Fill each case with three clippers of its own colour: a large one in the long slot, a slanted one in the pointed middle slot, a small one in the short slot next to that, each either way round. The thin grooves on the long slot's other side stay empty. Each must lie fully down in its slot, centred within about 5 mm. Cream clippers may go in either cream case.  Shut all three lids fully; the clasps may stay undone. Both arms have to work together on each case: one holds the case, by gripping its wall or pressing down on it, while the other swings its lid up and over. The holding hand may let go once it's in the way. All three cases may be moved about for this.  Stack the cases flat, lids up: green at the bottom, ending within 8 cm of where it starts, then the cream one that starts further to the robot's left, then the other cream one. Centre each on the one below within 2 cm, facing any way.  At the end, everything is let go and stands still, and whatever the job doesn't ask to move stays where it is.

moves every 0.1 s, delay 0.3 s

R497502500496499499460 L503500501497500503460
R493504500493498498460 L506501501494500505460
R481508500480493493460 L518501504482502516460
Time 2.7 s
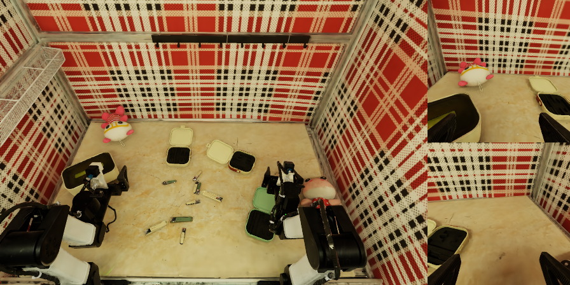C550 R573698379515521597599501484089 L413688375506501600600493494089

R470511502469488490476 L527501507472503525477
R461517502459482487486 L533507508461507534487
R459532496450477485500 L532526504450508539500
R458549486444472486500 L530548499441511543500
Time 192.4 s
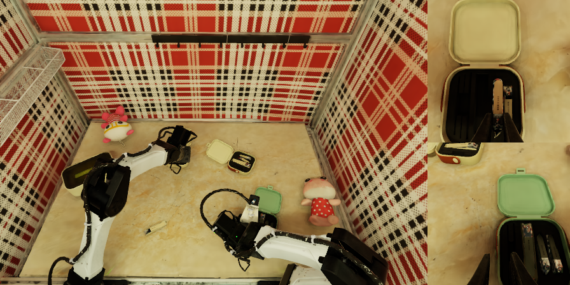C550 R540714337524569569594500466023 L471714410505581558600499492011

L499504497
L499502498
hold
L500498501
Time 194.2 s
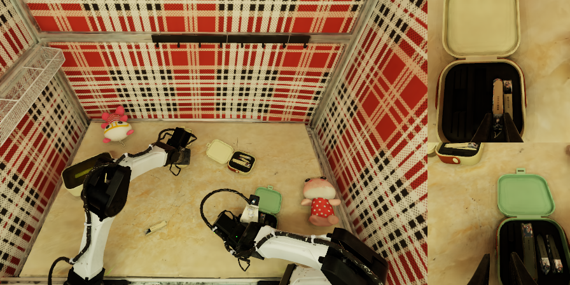C550 R540714337524569569594500466023 L471716408506582556599499490011

L499503500
L499503499
L499503499
L499503499
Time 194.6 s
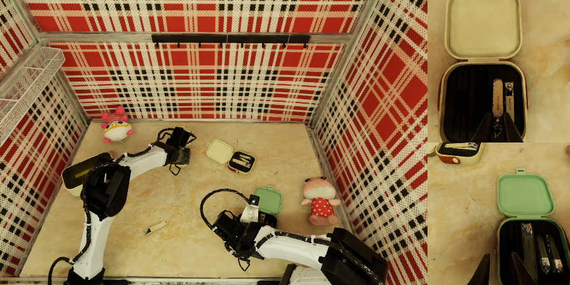C550 R540714337524569569594500466023 L470716409506582557600499490011

L499503499
L499503499
L499502499
L500502500
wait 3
L500501500
hold
L500502499
L500502499
L500504499
L500505499
L500507499
L500509499
L500510499
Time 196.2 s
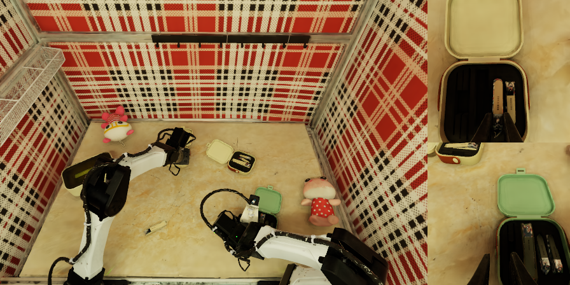C550 R540714337524569569594500466023 L470716409506582557600499490011

L500511498
L499512498
L499512498
L499511498
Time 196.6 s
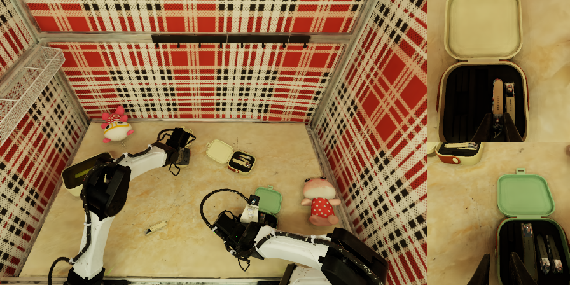C550 R540714337524569569594500466023 L470716409507582557599499490011

L499510498
L499511497
L499511497
L499511497
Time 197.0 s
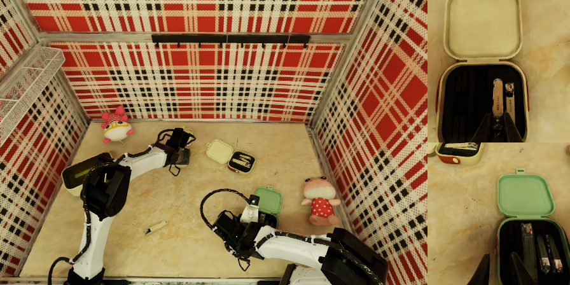C550 R540714337524569569594500466023 L470717409507581558599499490011

L499510498
L500508499
L500508499
L499507499
L500505499
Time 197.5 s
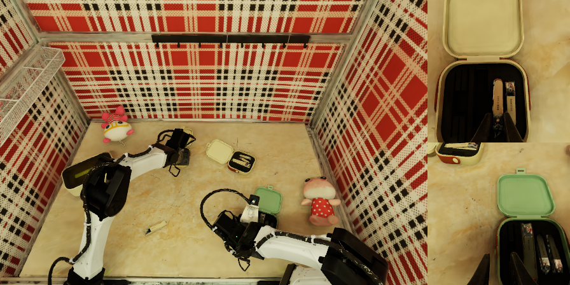C550 R540714337524569569594500466023 L470717409507582557599499490011

hold
hold
hold
hold
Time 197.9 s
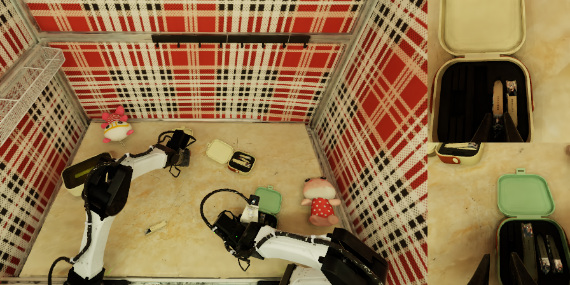C550 R540714337524569569594500466023 L470719409506582557599499490011

L500499500499500500514
L500498500499500500505
L500491500
L500483500
L500479500
L500475501
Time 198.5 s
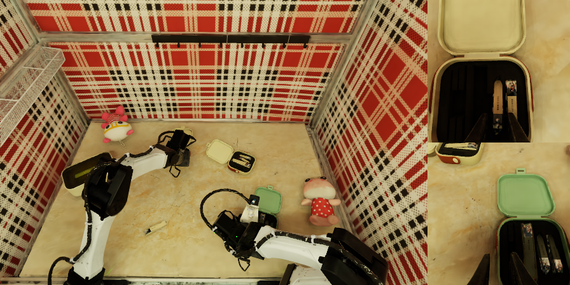C550 R540714337524569569594500466023 L470719409506582556599499490018

L499470493500502500500
L497465485500505500500
L491465459498514501517
L487467437497522501517
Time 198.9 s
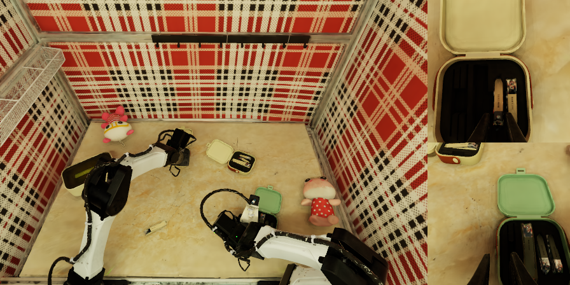C550 R540714337524569569594500466023 L470719408506584555599500490016

L484473422496528501509
L487476423498532500500
L489479423499534499500
L490482422500535498500
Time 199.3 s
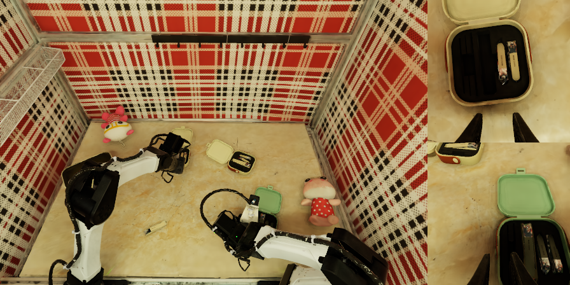C550 R540714337524569569594500466023 L465715393510587548597502477032

L490483421501536497500
L490485420502537496500
L489490419502536496500
L488496416502536496500
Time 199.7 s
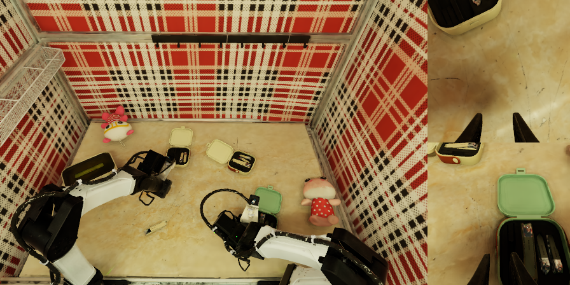C550 R540714337524569569594500466023 L458712366522590538585501448032

L491504431501530497500
L495509447500524497500
L500508470499516498500
L501505484499510498500
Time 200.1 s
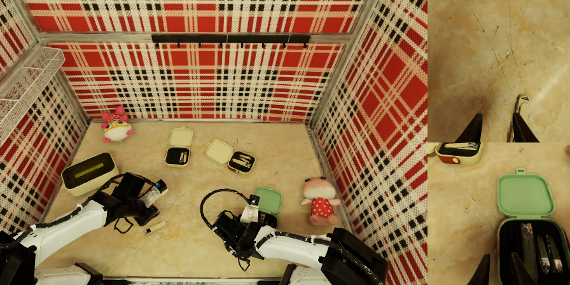C550 R540714337524569569594500466023 L452711341536588530564500423032

L503499493500505498500
L502497495500503498500
L502497496500502498500
L503496496500502498500
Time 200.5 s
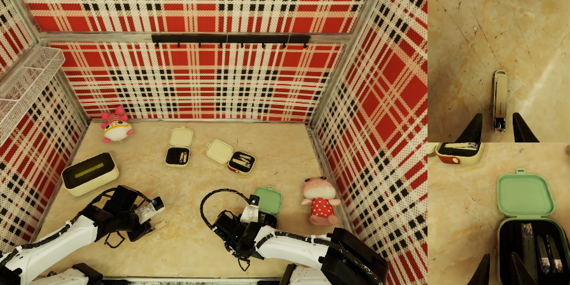C550 R540714337524569569594500466023 L450714332540588524552499414032

L502497496500502498500
L502496496500502498500
L502497496
L501497497
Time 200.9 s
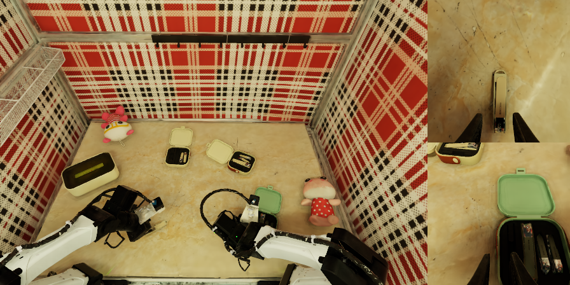C550 R540714337524569569594500466023 L450714332541588524551499414032

L500499497
L500501497
hold
hold
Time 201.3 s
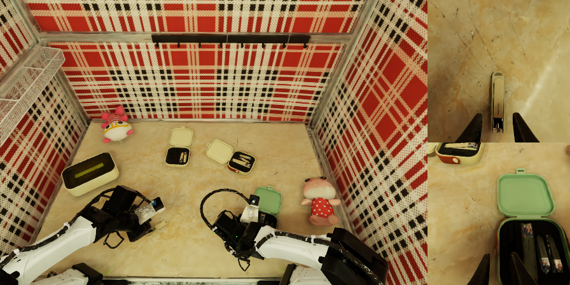C550 R540714337524569569594500466023 L451713332543587524550499413032

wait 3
L499502501
L499503502
L499509503501500499500
L499513505
L500515505
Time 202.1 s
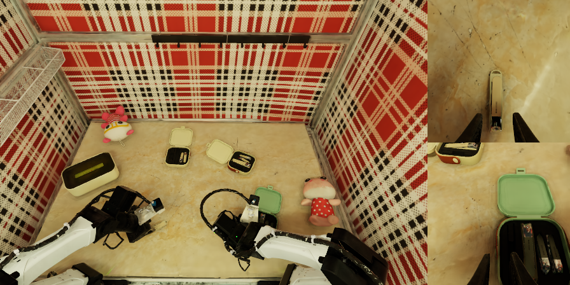C550 R540714337524569569594500466023 L451714331543588523550498413032

L502513507
L503509508503501498500
L503507509503501498500
L503504508503500498500
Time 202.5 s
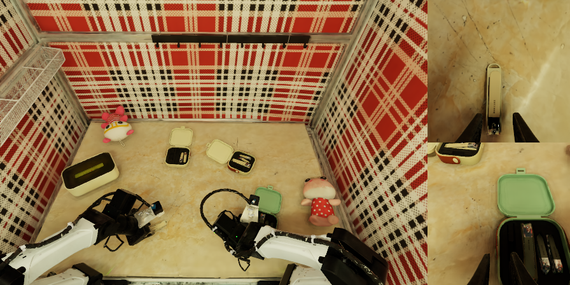C550 R540714337524569569594500466023 L450718330542588521550497413032

L503503507503500499500
L503501507
L502500506
L502500505
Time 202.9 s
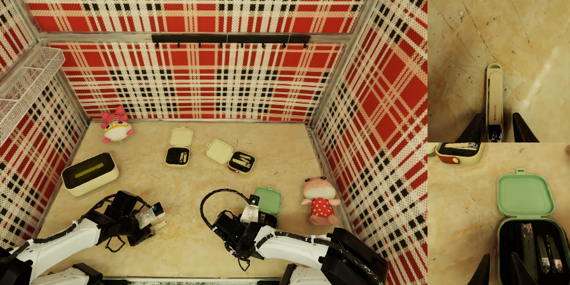C550 R540714337524569569594500466023 L450721330543588521549497413032

L501500505
L501500505
L501500504
L501500503
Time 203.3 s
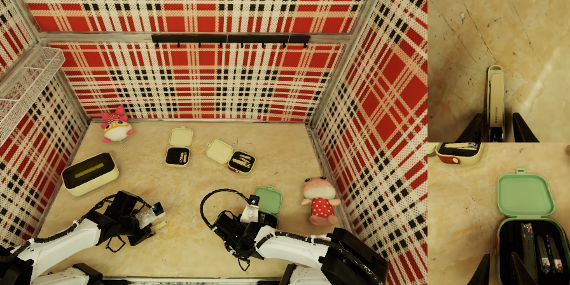C550 R540714337524569569594500466023 L450721331543587522549498413032

L500499502
hold
hold
hold
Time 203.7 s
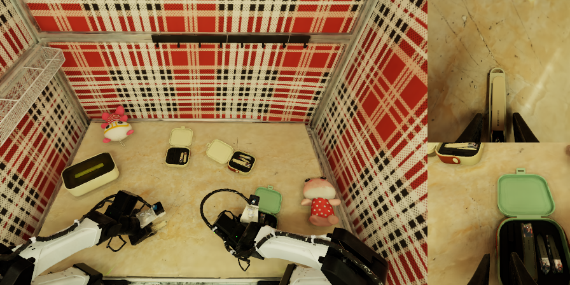C550 R540714337524569569594500466023 L451721332543587523549498413032

L500500500500500500468
L500500500500500500468
L500500500500500500485
L500500500500500500485
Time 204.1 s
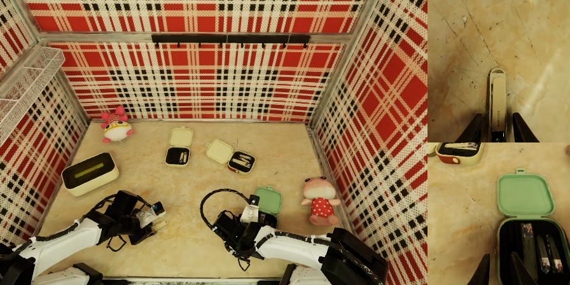C550 R540714337524569569594500466023 L451721332544587523549498413024

L500500500500500500485
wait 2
L500499500
L500497500
L500481502
L500465503
L504457521500493500490
L507459538500487500490
L508478555497478501490
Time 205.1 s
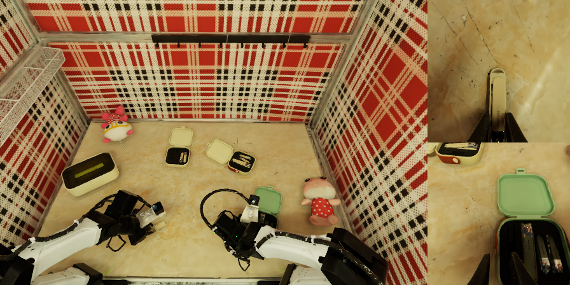C550 R540714337524569569594500466023 L450720332543587522549498413017

L509494565496472502490
L510499574497468501490
L512495583500466500490
L515489588503466499490
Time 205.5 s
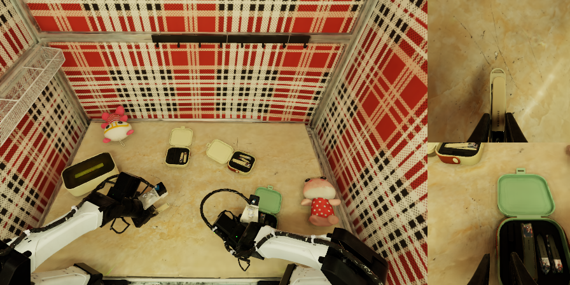C550 R540714337524569569594500466023 L454709344540587528559499419017

L515488589504465499490
L514491586503465499490
L512494582501465500490
L510500577499465501490
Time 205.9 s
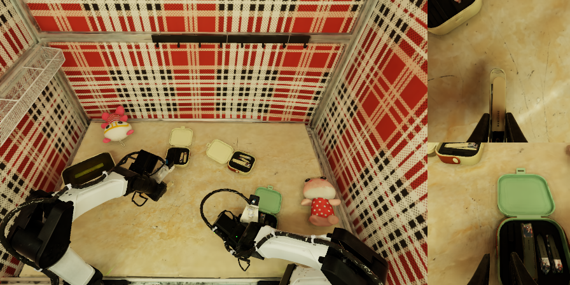C550 R540714337524569569594500466023 L458710369527590535581498441017

L508504573498465501490
L504511553497471501490
L499516534496477502490
L494515510495485503490
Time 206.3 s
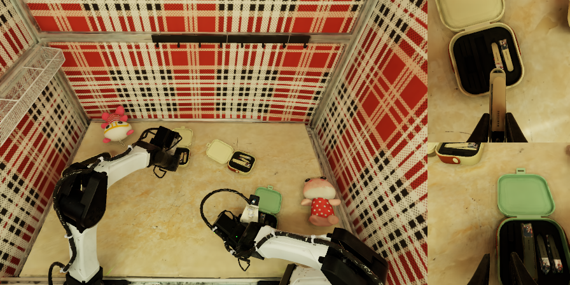C550 R540714337524569569594500466023 L465709398516588545595498469017

L494511501496490503490
L495505498498494502490
L498501500500496502490
L499500501500497501490
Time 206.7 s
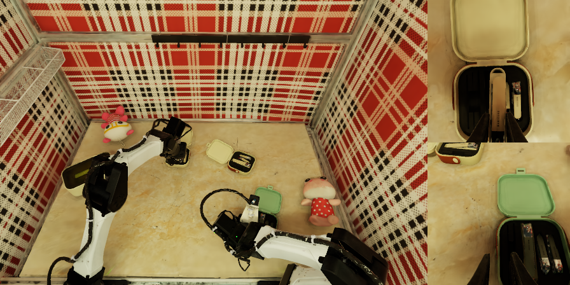C550 R540714337524569569594500466023 L467713410508589545599497489017

L499501501500497502490
hold
L499500501
L498502502
